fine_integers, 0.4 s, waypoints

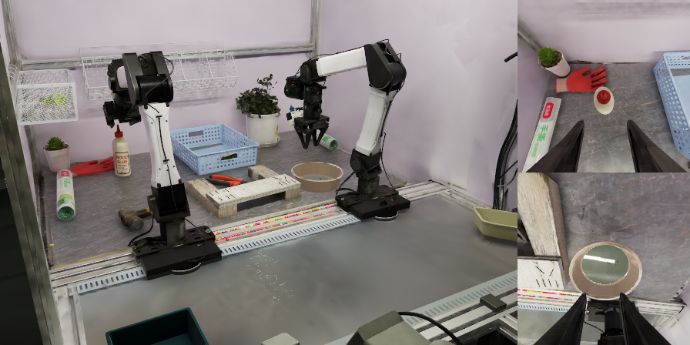R 215 -231 138, 0 0 -100, 17 -99 0, 45. L 515 322 201, 71 2 -70, 3 -100 0, 59. Camera -931 530 587, 83 -41 -38, -44 -90 0
21517,-23115,13797,31282,2633,-44,4469,51544,32193,20115,-28886,-496,-12100,5919

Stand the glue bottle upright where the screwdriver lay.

21516,-23124,13795,31277,2637,-35,4472,56287,32591,15023,-28964,-501,-11996,5962
